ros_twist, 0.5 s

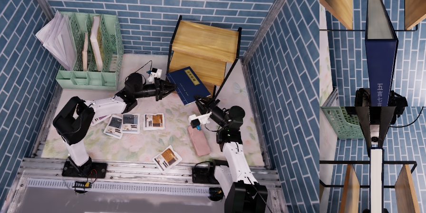R 280 -192 246, 68 73 -1, 2 0 100, 9. L 332 -95 245, 22 -97 -2, 2 -1 100, 9. Camera -164 -33 959, 48 0 -87, 4 -100 3

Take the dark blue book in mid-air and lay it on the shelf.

right_twist: {linear: {x: 0.000, y: 0.001, z: 0.000}, angular: {x: 0.00, y: 0.02, z: 0.00}}
right_gripper: {position: 0.000}
left_twist: {linear: {x: 0.000, y: -0.001, z: 0.002}, angular: {x: 0.00, y: 0.02, z: 0.00}}
left_gripper: {position: 0.036}
